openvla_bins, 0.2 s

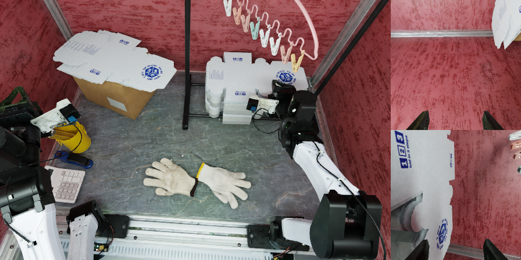R 268 -138 777, -11 -71 70, 2 -70 -71, 53. L -410 -76 550, -31 -83 47, -2 50 87, 54. Camera 853, 1 -50 -86

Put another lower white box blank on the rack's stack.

104 131 128 133 129 132 139 128 128 128 128 128 128 140
